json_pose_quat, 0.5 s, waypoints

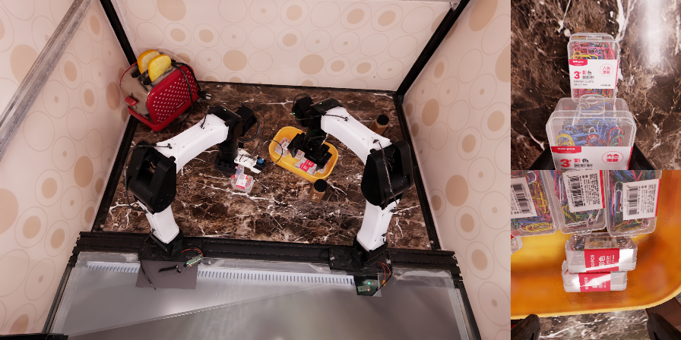R 304 -124 103, -5 1 -100, -55 -84 2, 84. L 255 131 114, -1 1 -100, -97 23 1, 48. Camera -185 45 917, 48 0 -88, 5 -100 2
{"right": {"position": [0.304, -0.124, 0.103], "rotation": [0.002, 0.958, -0.287, -0.023], "gripper": 0.084}, "left": {"position": [0.255, 0.131, 0.114], "rotation": [0.001, 0.618, -0.786, -0.007], "gripper": 0.048}}

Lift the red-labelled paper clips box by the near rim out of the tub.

{"right": {"position": [0.302, -0.124, 0.067], "rotation": [-0.014, 0.963, -0.261, -0.067]}, "left": {"position": [0.248, 0.104, 0.089], "rotation": [-0.001, 0.615, -0.789, -0.001], "gripper": 0.035}}
